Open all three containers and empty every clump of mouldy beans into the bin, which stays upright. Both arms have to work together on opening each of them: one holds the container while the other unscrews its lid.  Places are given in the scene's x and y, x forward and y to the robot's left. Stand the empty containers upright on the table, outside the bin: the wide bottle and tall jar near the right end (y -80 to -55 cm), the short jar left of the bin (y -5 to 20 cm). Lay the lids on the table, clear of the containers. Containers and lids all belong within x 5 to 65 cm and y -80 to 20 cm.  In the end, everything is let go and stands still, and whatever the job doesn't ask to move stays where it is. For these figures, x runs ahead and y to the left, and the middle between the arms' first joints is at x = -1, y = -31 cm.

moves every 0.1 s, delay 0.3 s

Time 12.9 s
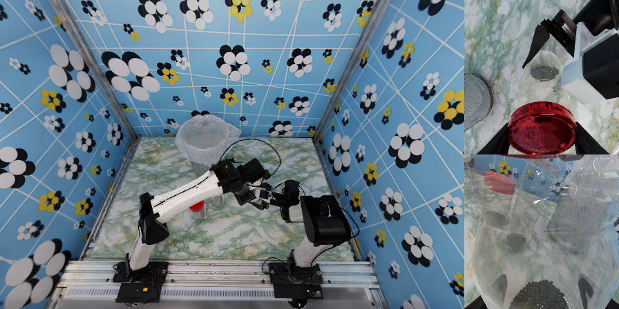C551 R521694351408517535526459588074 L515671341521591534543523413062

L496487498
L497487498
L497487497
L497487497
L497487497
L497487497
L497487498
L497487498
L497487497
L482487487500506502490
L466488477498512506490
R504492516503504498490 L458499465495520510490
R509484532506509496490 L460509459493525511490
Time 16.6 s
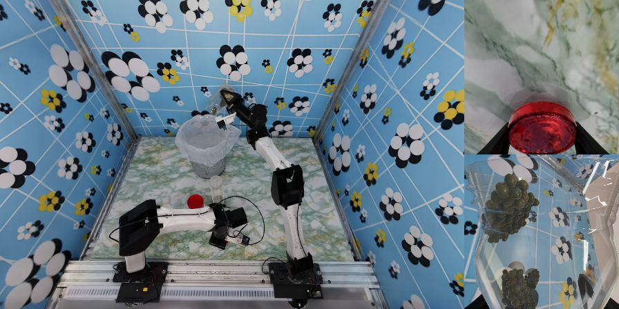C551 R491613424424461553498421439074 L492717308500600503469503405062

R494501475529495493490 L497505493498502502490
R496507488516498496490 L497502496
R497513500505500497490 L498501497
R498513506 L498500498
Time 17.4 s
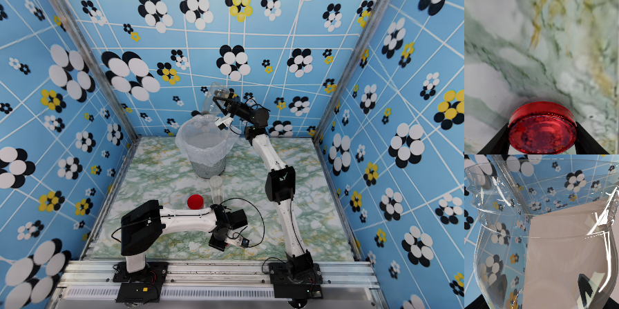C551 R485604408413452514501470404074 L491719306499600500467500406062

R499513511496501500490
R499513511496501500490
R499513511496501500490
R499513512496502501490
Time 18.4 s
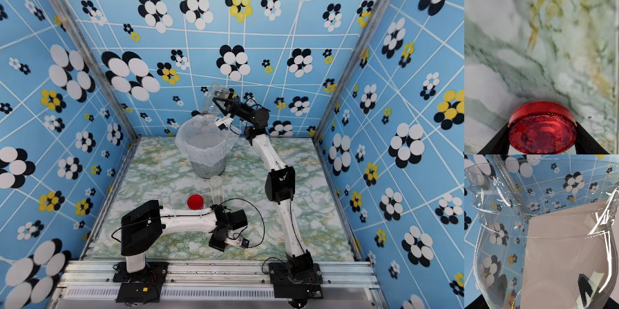C551 R485604408413452513502472404074 L491719306499600500467500406062

R499512512495502500490
R499512512495502500490
R499512513495502500490
R499512512495502500490
R499512512495502501490
R499512512495502501490
R499512512495502500490
R512510519482500503490 L500499500500500500531
R524507525469499505490 L500499500500500500531
R540508529457499511490 L500495500500500500522
R555497525452500517490 L500491500
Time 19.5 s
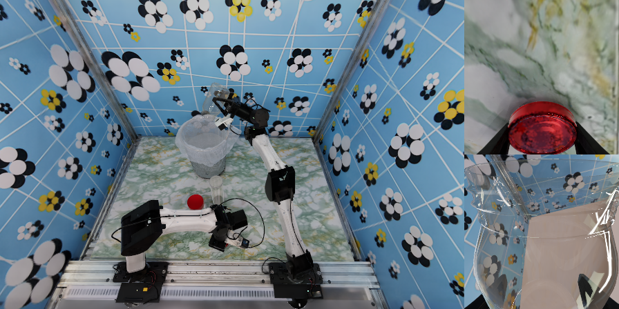C551 R485605408413452513502471404074 L491719306499600500467500406066

R564496520451502524490 L500480501
R567502517451503529490 L502469501
R568520516450504535490 L502448510504504497500
R570535517449504538490 L500432518507508495500
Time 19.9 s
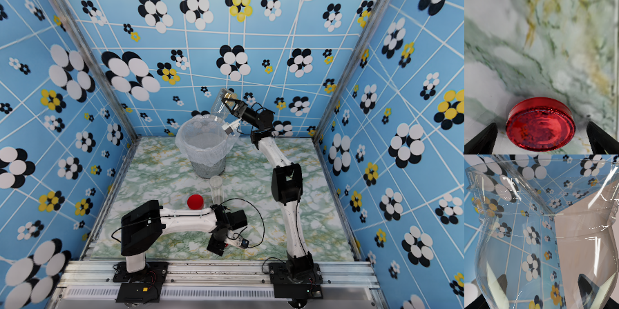C551 R495614417415457531505434425074 L490719305497600499467499406092

R572548516450506543490 L493417529512513494500
R575552513452508545490 L486411537516516494500
R575556507456510548490 L479411543520519496500
R574558502459512549490 L476412544522521497500
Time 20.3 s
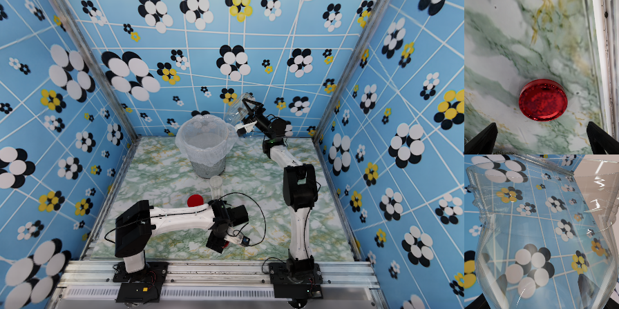C551 R514625421429459557525409466074 L492706307500600502461501408092

R570561498463514550490 L475414543525522499500
R567565495465516550490 L474414543526523499500
R563569493469518550490 L474415542527521499500
R560571491471520549490 L473416541527519498500
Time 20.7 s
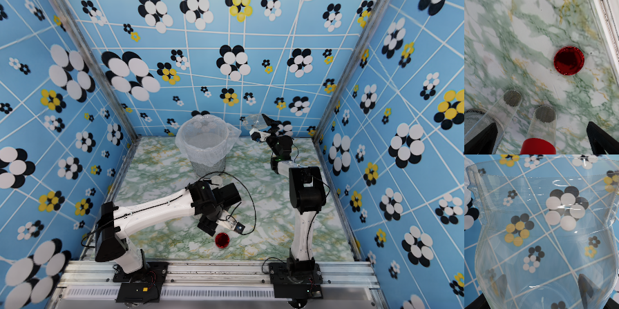C551 R535650422452471583559420506074 L489680318510598517447520418092

R555573490475520546490 L475426535525516499500
R552580489477520543490 L478436530523514499500
R544583490480519537490 L484458520516509501500
R537581489482517532490 L489475513510504501500
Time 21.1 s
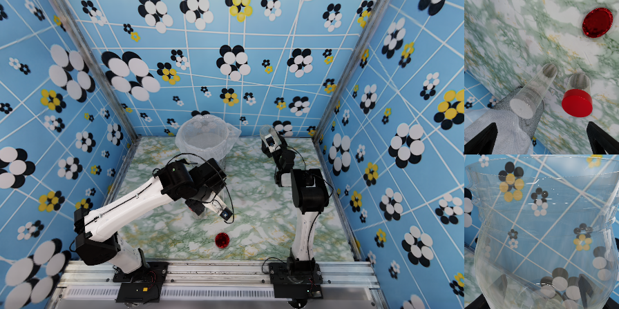C551 R552673419477488596589457516074 L484655330521591536433540438092

R526563492490513521490 L493485508507501500500
R517549494496509513490 L494488507505499499500
R511535495500506507490 L495488507505498498500
R509525497502505505490 L495488507505498498500
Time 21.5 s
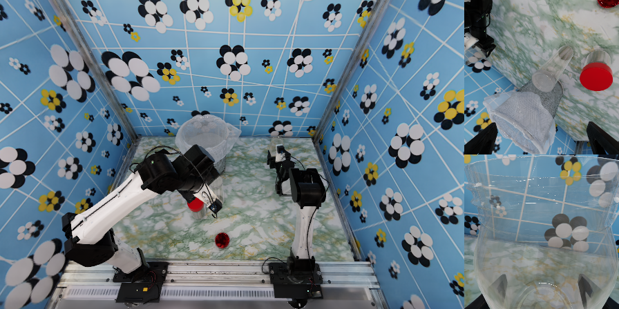C551 R563698416494505600599491506074 L480645334525586545427547451092

R508512498503504503490 L495488507505497498500
R507511499501504502490 L495488507505497497500
R507511498500503502519 L495488507504497497500
R507510498499503501519 L496488507504497497500
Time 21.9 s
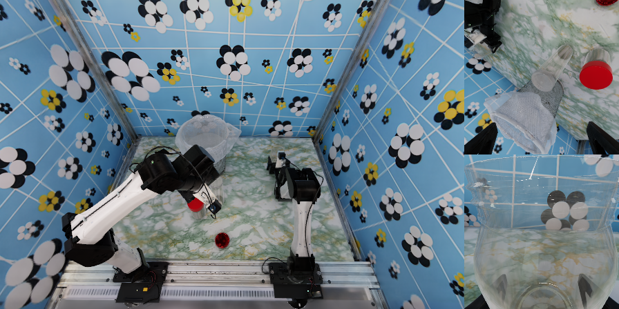C551 R565708415498507600600499502074 L480645334525586545425546452092

R506507495498503501515 L496488507504497497500
R506504493498503501500 L496488507505497497500
R506499480495503501500 L496488508505497497500
R507494468492503501500 L496488508505497497500
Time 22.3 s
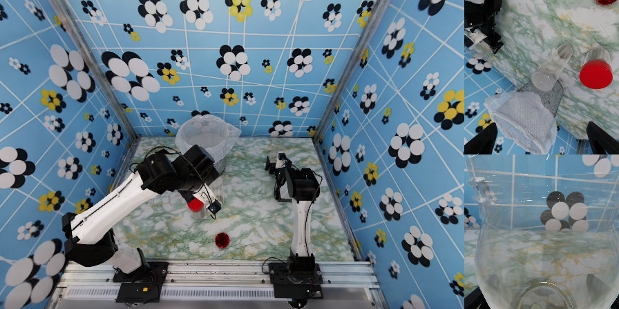C551 R565709415498506600600499502092 L480645334525586545425546452092

R506480454490503501500 L496488507504497497500
R506468448489503501500 L496488507504497497500
R491472443490494501500 L496488507504496497500
R476482442491484502500 L496488507505496497500
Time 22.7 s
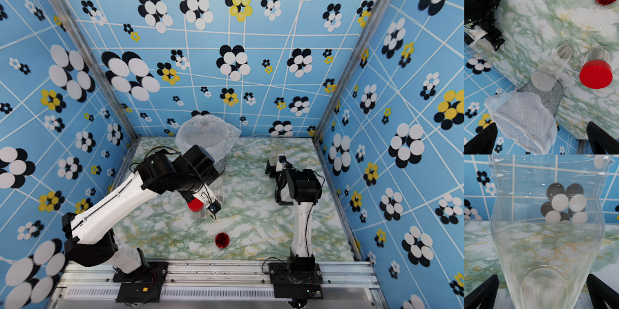C551 R565709409498513599600499502092 L480645334525586545425546453092

R453499442492471502500 L496488508505496497500
R436508442492461503500 L496488507504497497500
R420507442496451503500 L497488507504497497500
R411503440499445504500 L497488507504497497500
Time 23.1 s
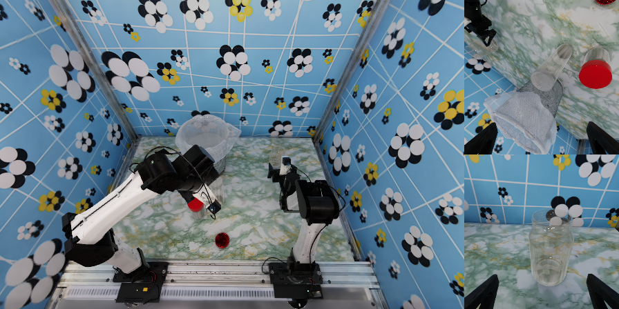C551 R561695392491516598600501509092 L480645334524586545425546453092

R404500438502440505500 L497488507504497497500
R404498435505438505500 L497487507504497496500
R411498436507439506500 L497487508505497496500
R418501439506440506500 L497487508505496497500
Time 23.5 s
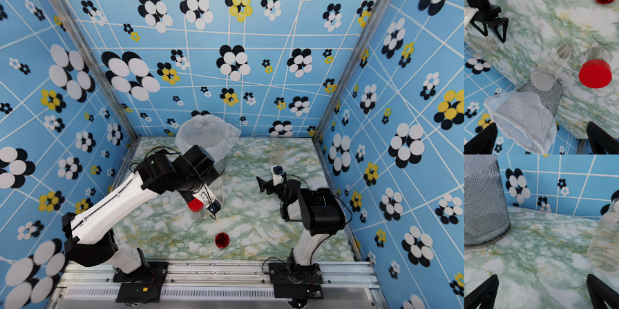C551 R540696376449519584586506551092 L480645334524586545425546453092

R432500447507448506500 L497487508505496497500
R443499453507454505500 L497487508505497496500
R466501466504469503500 L497488507504497496500
R484503478502482501500 L497487507504497496500
